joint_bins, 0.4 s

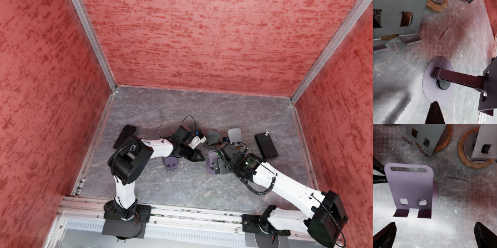R joints 49 75 54 -46 15 29, 228 -117 119, 44 9 -89, 27 -96 4, 85. L joints -34 108 54 -3 43 -14, 269 -16 40, -5 -79 -61, -53 -50 69, 0. Camera -119 45 961, 54 3 -84, 8 -100 1

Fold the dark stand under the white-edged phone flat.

144 131 118 142 139 141 210 128 128 128 128 128 128 0
